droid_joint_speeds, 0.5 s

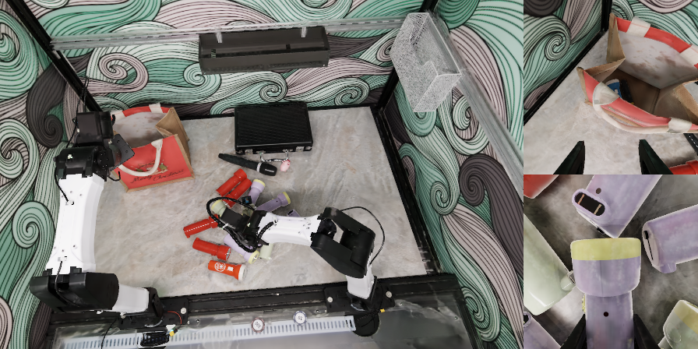R joints 60 109 66 -36 16 52, 223 1 19, 35 4 -94, 12 -99 0, 36. L joints 1 87 96 -62 -16 -30, 379 358 302, 60 29 -75, 55 -82 13, 46. Camera -111 -27 979, 50 -2 -87, -7 -100 -2

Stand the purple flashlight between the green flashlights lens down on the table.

[-0.02, -0.13, 0.00, -0.10, 0.00, -0.02, 0.73, 0.00, 0.00, 0.00, 0.00, 0.00, 0.00, 0.51]
